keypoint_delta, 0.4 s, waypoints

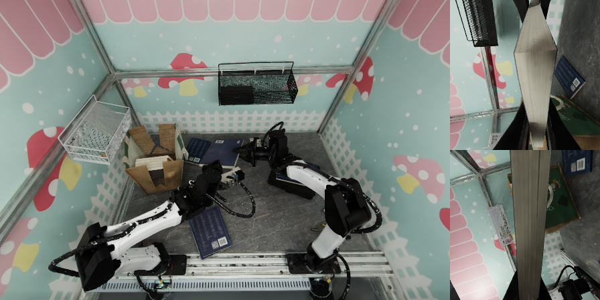R 44 632 513, -95 20 25, 12 94 -31, 13. L -33 618 440, 18 28 94, 11 95 -30, 13. Camera 890, 0 77 64, 100 0 0

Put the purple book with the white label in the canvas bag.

R500499500501510497497487505 L504495500508487503511512495
